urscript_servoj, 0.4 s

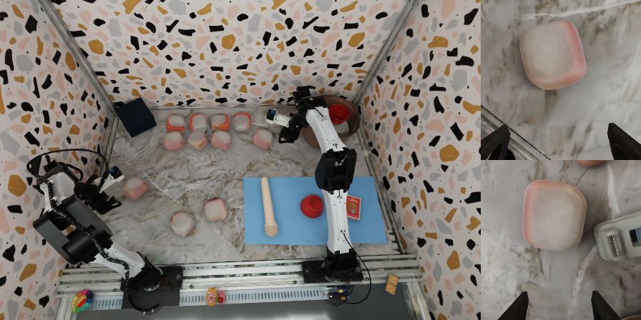R joints 7 146 141 -74 -19 -58, 522 -188 82, 14 34 -93, 92 -40 -1, 59. L joints 41 101 72 -61 22 90, 277 466 86, 24 -28 -93, -75 -66 1, 89. Camera -89 21 978, 49 -3 -87, -4 -100 1
servoj([0.1168, 2.5498, 2.4535, -1.2876, -0.3257, -1.0083]) # right
rq_move(95) # right
servoj([0.7191, 1.7669, 1.2574, -1.0634, 0.3782, 1.5702]) # left
rq_move(13) # left

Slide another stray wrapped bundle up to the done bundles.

servoj([0.1531, 2.6108, 2.3823, -1.1719, -0.3271, -1.0141]) # right
rq_move(93) # right
rq_move(47) # left
